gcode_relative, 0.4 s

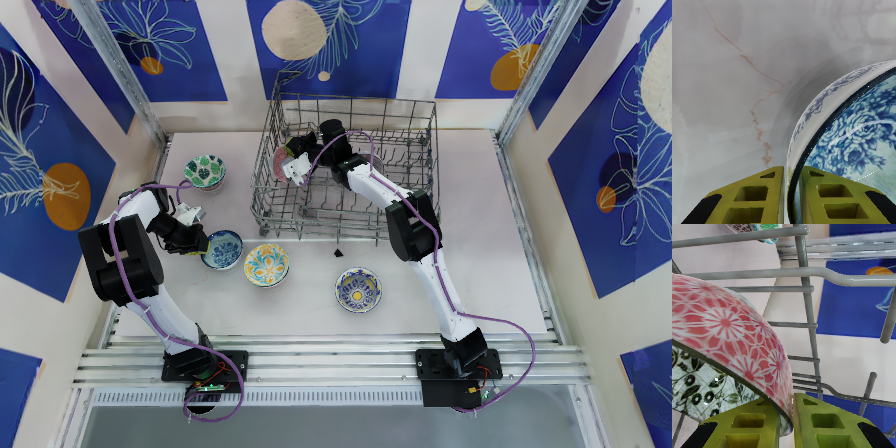R 562 123 160, 47 84 -29, 19 22 96, 5. L 294 352 51, 0 -34 -94, -1 -94 34, 5. Camera -160 -20 960, 51 1 -86, -1 -100 -1

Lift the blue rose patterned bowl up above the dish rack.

T1 G91 G1 X1.6 Y0.3 Z5.4 A0.0 B-0.8 C0.0 S29.9
T2 G91 G1 X-17.0 Y-4.4 Z38.9 A-0.4 B4.1 C-0.4 S0.0
